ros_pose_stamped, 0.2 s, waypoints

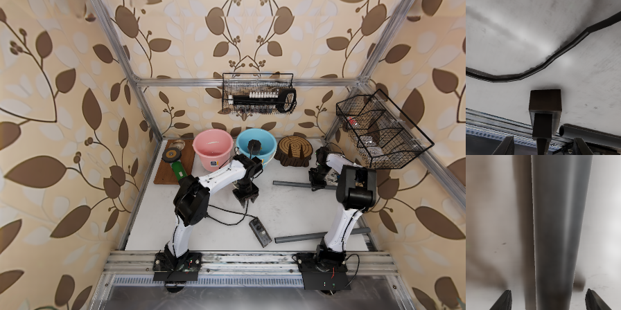R 370 -370 22, 0 0 -100, -100 9 0, 56. L 223 1 108, -28 -15 -95, 49 -87 -1, 46. Camera -126 64 888, 63 1 -77, 0 -100 -1
right_pose: {position: {x: 0.3699, y: -0.3699, z: 0.0222}, orientation: {x: -0.673, y: 0.739, z: 0.002, w: 0.000}}
right_gripper: {position: 0.0558}
left_pose: {position: {x: 0.2232, y: 0.0014, z: 0.1084}, orientation: {x: 0.954, y: 0.253, z: -0.157, w: 0.035}}
left_gripper: {position: 0.0458}

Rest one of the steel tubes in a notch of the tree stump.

right_pose: {position: {x: 0.3674, y: -0.3700, z: 0.0141}, orientation: {x: -0.673, y: 0.740, z: 0.004, w: -0.002}}
right_gripper: {position: 0.0155}
left_gripper: {position: 0.0463}
